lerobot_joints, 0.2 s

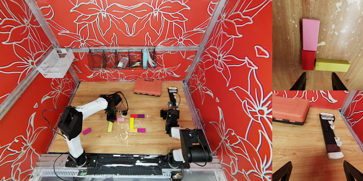R joints 3 81 17 37 12 -4, 353 -324 86, 88 -16 -44, -11 -98 15, 93. L joints -33 108 79 -62 -2 52, 283 126 66, -3 4 -100, -99 -11 2, 43. Camera -121 -82 899, 64 3 -77, 1 -100 -2
{"right_j1.pos": 2.8, "right_j2.pos": 81.3, "right_j3.pos": 16.6, "right_j4.pos": 37.0, "right_j5.pos": 12.0, "right_j6.pos": -3.5, "right_grip.pos": 100, "left_j1.pos": -33.1, "left_j2.pos": 108.5, "left_j3.pos": 78.7, "left_j4.pos": -62.4, "left_j5.pos": -1.6, "left_j6.pos": 51.8, "left_grip.pos": 47}

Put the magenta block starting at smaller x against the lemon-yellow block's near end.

{"right_j1.pos": 2.8, "right_j2.pos": 81.3, "right_j3.pos": 16.6, "right_j4.pos": 37.0, "right_j5.pos": 12.0, "right_j6.pos": -3.5, "right_grip.pos": 100, "left_j1.pos": -22.5, "left_j2.pos": 94.1, "left_j3.pos": 62.2, "left_j4.pos": -58.8, "left_j5.pos": -1.4, "left_j6.pos": 50.0, "left_grip.pos": 48}
